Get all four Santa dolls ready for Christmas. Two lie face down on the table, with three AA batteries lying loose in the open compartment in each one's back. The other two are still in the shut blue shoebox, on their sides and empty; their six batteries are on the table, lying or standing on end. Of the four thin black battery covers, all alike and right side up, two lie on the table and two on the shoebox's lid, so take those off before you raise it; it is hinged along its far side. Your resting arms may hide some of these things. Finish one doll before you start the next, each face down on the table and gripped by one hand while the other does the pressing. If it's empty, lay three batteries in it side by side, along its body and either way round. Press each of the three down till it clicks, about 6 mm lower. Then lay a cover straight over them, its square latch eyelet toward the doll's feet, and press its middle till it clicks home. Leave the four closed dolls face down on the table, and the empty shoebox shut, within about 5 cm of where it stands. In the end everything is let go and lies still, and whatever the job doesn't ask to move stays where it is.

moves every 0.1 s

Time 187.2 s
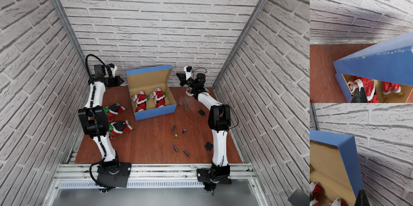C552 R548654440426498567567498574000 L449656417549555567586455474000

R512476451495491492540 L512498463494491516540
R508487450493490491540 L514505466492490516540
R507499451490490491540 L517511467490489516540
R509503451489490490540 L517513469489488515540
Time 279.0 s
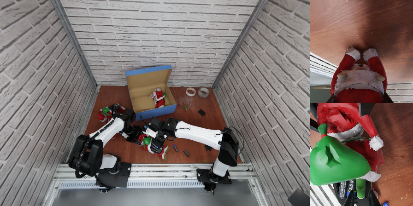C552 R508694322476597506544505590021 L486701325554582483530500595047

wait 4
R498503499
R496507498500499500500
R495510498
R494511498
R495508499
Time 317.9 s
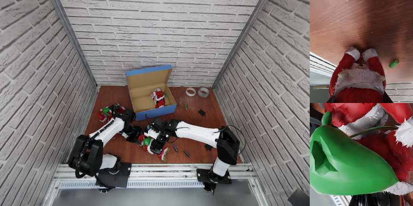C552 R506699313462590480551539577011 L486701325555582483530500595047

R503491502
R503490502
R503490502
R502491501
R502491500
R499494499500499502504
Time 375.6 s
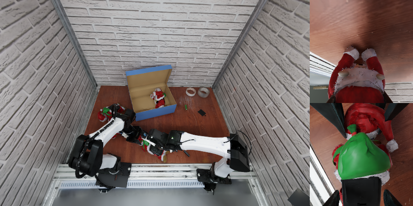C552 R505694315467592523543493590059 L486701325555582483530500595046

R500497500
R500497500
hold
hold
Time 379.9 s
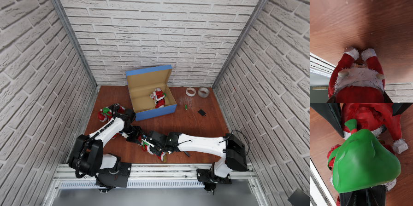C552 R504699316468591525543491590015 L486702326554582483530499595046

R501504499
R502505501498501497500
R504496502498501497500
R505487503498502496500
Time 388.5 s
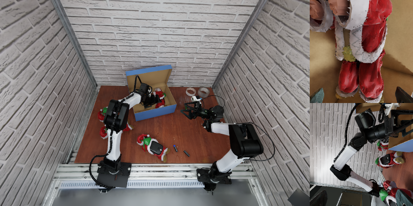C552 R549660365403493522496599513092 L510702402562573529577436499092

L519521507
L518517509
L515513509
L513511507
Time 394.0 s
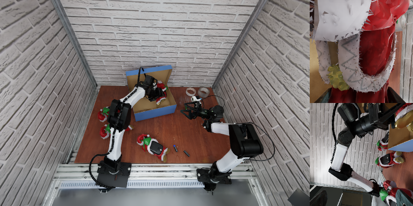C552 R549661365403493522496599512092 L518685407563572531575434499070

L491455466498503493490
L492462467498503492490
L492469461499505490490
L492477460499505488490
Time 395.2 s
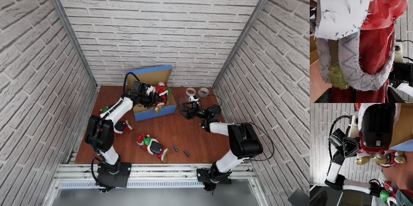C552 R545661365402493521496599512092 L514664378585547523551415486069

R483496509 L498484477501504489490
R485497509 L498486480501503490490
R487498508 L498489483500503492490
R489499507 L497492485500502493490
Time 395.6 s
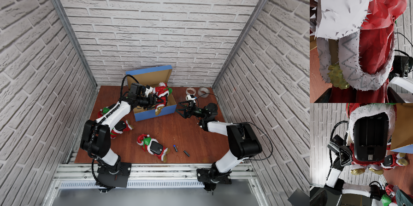C552 R540659366403493521496599512092 L514661373589540521543412482069

R491499507 L497493487499502494490
R491500507 L497495487499501495490
R490500507 L497495487499501495490
R489500506 L497495487499501495490
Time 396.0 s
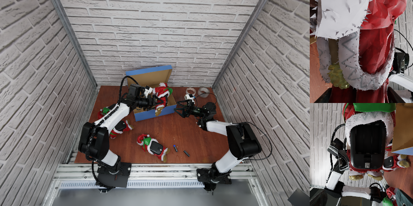C552 R537659367403493522496599513092 L514659370591536520540410481069

R492502506 L497496489499501496490
R495503506 L497498492499501497490
R498504505 L498499494
R498504505 L497501495
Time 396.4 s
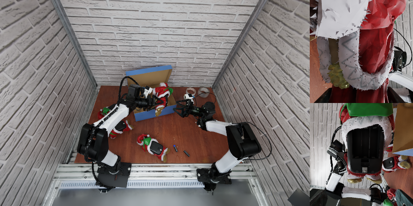C552 R536658367403493522496599513092 L514658369592534520538410480069

R498504505 L497501494
R498504504 L497501494
R498504504 L498501495
R498504503 L499500497
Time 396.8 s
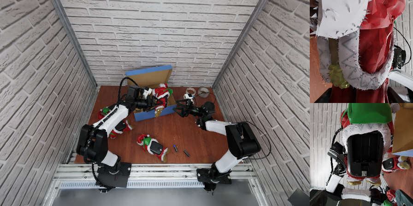C552 R536659368403493523496599513092 L513659368592534519537409481069

R498502501
hold
hold
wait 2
R490500503498502501500
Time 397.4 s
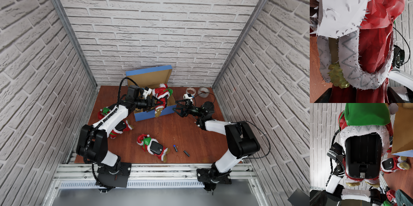C552 R536659368403493523496599512092 L513659368592533519537409482069

R480500506496504502500 L500500500
R472500508496505502500
R470500511495505502500
R473500514496505502500
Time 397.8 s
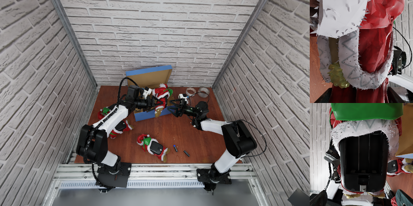C552 R526659369403492525495599510092 L513659368592533519536409482069

R475499516497505501500
R480500513497504500500
R485499511498503500500
R492500507
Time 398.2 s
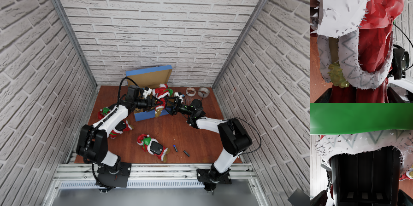C552 R519658372404492527494599509092 L513659368592533519536409482069

R497502505
R500503503
R500502502
R500502501500500500460
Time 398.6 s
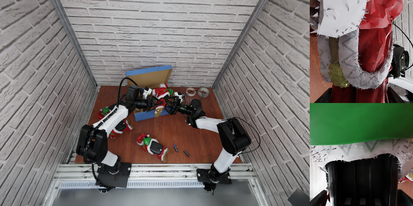C552 R519659373404493528495600508083 L513659368592533519536409482069

R500501501500500500460
R500500500500500500460
R500499500500500500460
R500499500500500500460
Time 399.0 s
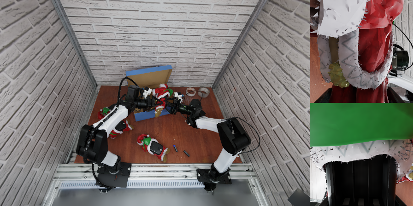C552 R518659373404493528495600507067 L513658368592533519536409481069

R500499500500500500460
L500500500500500500525
L500500500500500500525
L500501500500500500517
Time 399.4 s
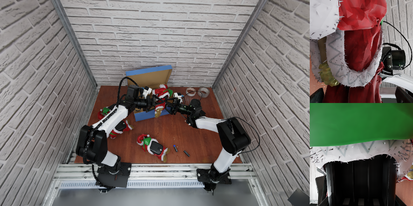C552 R518660373404494529496600505067 L513657368593532519536409480092

R500495499 L500505500
R500494499503500501490 L500505500
R500494499503500501490 L500505500
R501495499 L491502498
R500495499 L483499497
R500495499 L481498496
R500495499 L482498493497500501500
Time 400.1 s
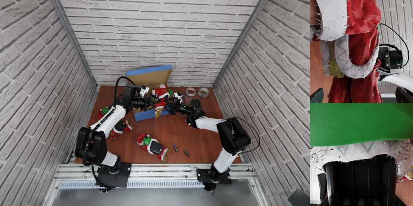C552 R518660373404494529496600506067 L509656368593531521535409479093

R500495499 L486499491496501502500
R501496499 L487500492496501502500
R500497499 L488500494496501502500
R500498500 L490498495497501501500
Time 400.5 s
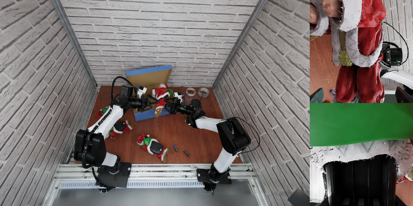C552 R518659373404493529495600508067 L505656367592532520536409480093

L491496495
L491495495
L491494495
L493495496
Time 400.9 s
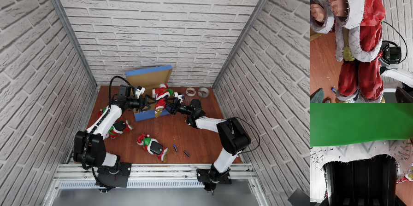C552 R518659373404493529495600508067 L502655366592532520536409480093

L496497497
L498498497
L499498498
L499497498
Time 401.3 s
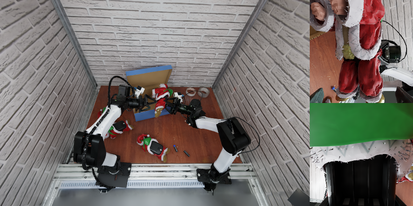C552 R518659373404493529495600508067 L502655366593532520536409480093

L499497499
L499498499
hold
hold
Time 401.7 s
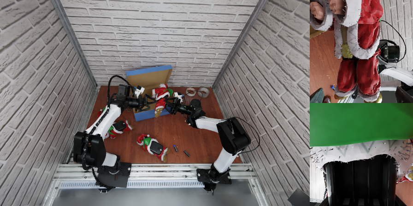C552 R518659373404493529495600508067 L502654365593533519536409481093

hold
hold
hold
hold
R504503498503498497490
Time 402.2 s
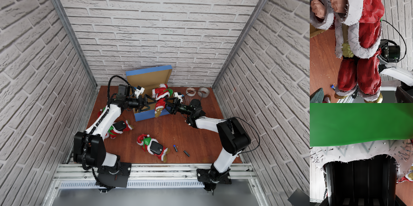C552 R518659373404493528495600508067 L502654365592533519536409482093

R508507497506496493490
R512512493509493488490
R514515489512490484490
R516515486514488481490
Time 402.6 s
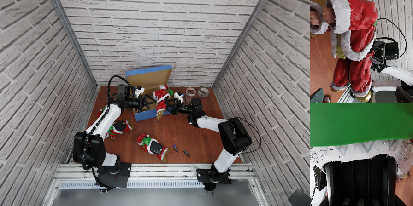C552 R521663373403501524505599516067 L502654365592533519536409482093

R515514482516486481490
R514516479516485480490
R515521477514484480490
R516524476513484479490
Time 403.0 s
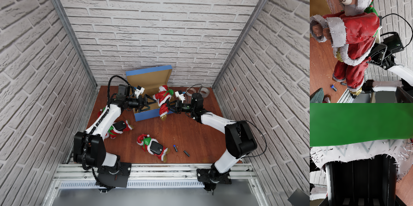C552 R524666370403517515521591535067 L502654365592533519536409482093

R517525475512484480490
R518525473511484480490 L502503500496498502500
R519524470511484481490 L504506498492496504500
R520524471510484481490 L505511498486492507500
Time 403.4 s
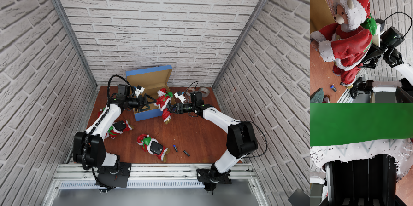C552 R528672367407535508533578553067 L502654365592534519537409483093

R520525471510485480490 L506518498481489509500
R519525472509485480490 L505522497477486511500
R518527471508485480490 L503524498475485512500
R519528471507485480490 L502525498474484512500
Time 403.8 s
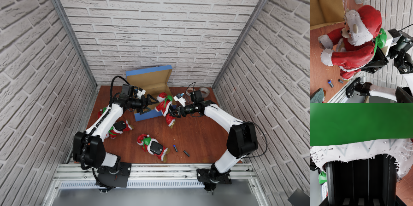C552 R533677363415552505540559570067 L504657364587544521545410502093

R519528472507486480490 L501526499473483513500
R519526473507487481490 L501530499472483513500
R518523473508487481490 L501532498471483514500
R517520472508486481490 L501533497471483514500
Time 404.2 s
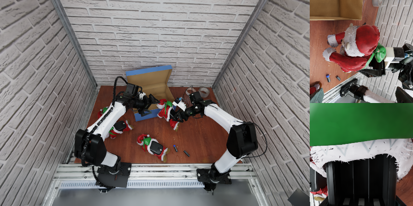C552 R538684361427568505542539582067 L506661364580556521550418526093

R517519471508486481490 L500532496472483514500
R519521470508487481490 L499532496472482515500
R520524469507487481490 L499531495472482515500
R521528468506488481490 L499531494472483515500
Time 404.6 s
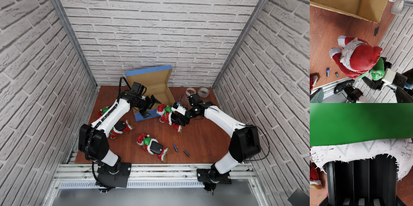C552 R543688357441580509536517592067 L508665364572567517553431549093

R520529470506489481490 L498532493472483515500
R518532473505490483490 L497532492472483516500
R516534477504492485490 L497532490472483516500
R512536482501494490490 L497531489472483516500
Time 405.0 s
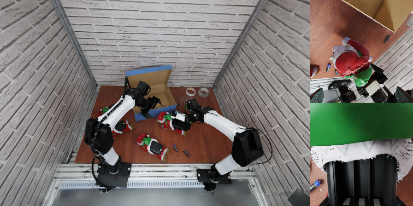C552 R547697353454588512528501596067 L510670364564576510551449569093

R509537485499497494490 L497532488471483516500
R506532487497499498490 L497532488471483516500
R503529488496499500490 L497533487471484517500
R501522487494500500490 L498534485472484517500
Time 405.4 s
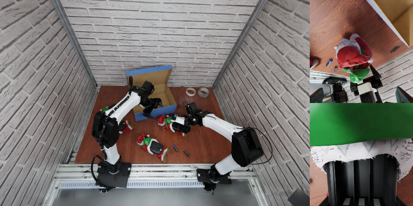C552 R548703353457589516526495596067 L512676364556583500545470584093

R501518486493500500490 L498535483472485517500
R502516484491500500490 L498535482477487515500
R503516481490500500490 L498533483481490513500
R503517480489500499490 L498529485486492511500
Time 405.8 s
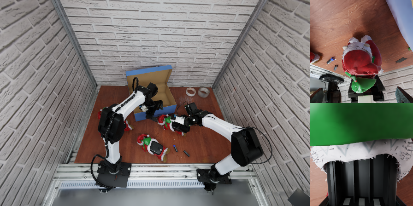C552 R548703354457588518526493596067 L514682362551586491538487592093

R503517479489500499490 L497527486488494510500
R502514481490500500490 L496527487489495510500
R501509484492500500490 L496527487490496509500
R500504489494500501490 L496528487491497509500
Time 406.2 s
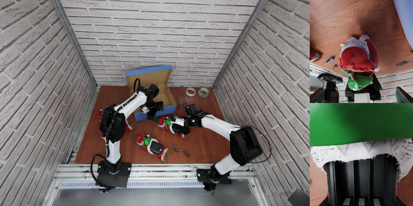C552 R548706351457589514526498597067 L515684361550586489536491593093

R501504490495500500490 L496529487492497509500
R501503493496500500490 L496529487492498509500
R501503495 L495527488493498508500
R501502496 L494524489493498508500
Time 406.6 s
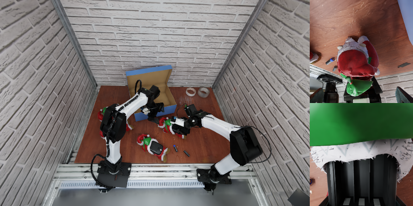C552 R548707350457589512526500597067 L517686361550586488536492593093

R501502497 L493521489493497508500
R501502498 L493519489493498508500
R501502498 L492520489493498508500
R501502498 L492520488493498509500
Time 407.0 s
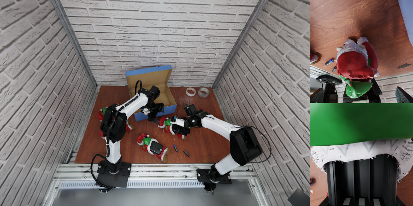C552 R548707350457589511526500597067 L516688360549586488535493593093

R501502499 L492517489493498508500
R501502499 L494512492495499506500
R501501499 L495505495497499503500
R501501499 L497502497
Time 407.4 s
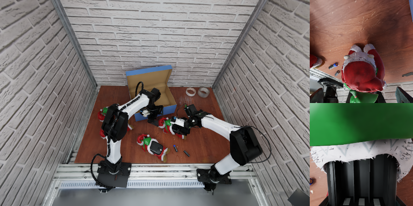C552 R548707350457589511526500597067 L515692358544588485534499594093

R501501499 L498500498
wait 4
L500498500
hold
hold
L501498501
L501498500
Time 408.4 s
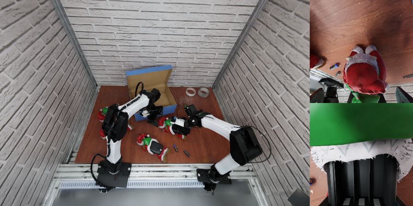C552 R548707350457589511526501597067 L515692358544588484534500594093

R501501499500500500527 L501497501
R501501499500500500527 L501498501
R507489499500501500524 L501497501
R512472505503501501500 L501498500
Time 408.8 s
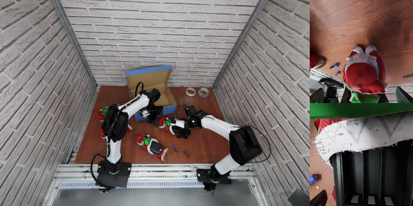C552 R550708346458591506526506596093 L515692358544588484534500594093

R511462500504506500500 L501498500
R510455495505512499500 L501498501
R503462490506518499500 L505506499
R499473489506523497500 L509514498
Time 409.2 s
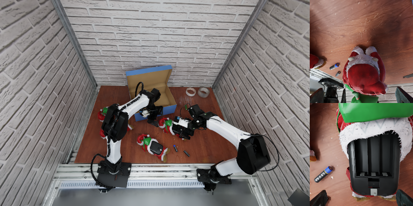C552 R552699342459591509535507593093 L515693358544588484534500594093

R496487487504526496495 L512521497
R496495488503529496495 L515525496
R496496493504531496492 L514524499
R494494496506532497492 L512522501
